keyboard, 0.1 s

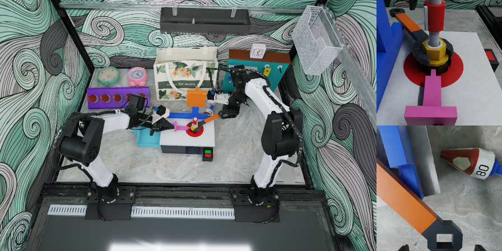R 176 782 537, -28 96 7, 25 0 97, 54. L -65 799 467, 94 33 -6, -4 -4 -100, 0. Camera 931, 1 86 51, 100 -1 0

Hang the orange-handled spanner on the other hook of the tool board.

L> f1
